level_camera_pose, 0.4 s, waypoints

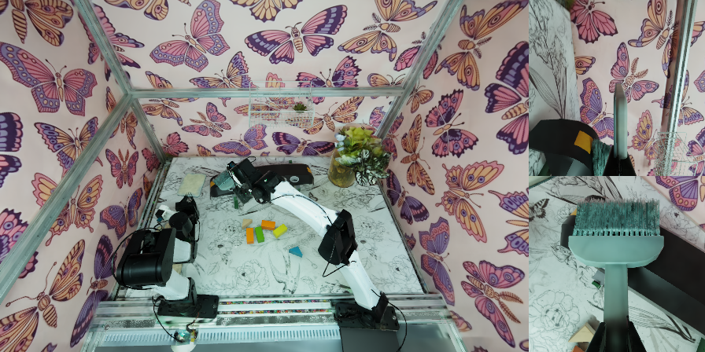R -79 706 509, -33 77 54, 73 -15 66, 19. L -300 733 496, -18 2 98, 0 -100 2, 3. Camera 898, 1 77 63, 100 -1 0
R480676377467577554573485566019 L425683374482502598500400502003

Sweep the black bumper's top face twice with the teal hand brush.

R486673375458566562576488564000 L425683374482503598501400503000
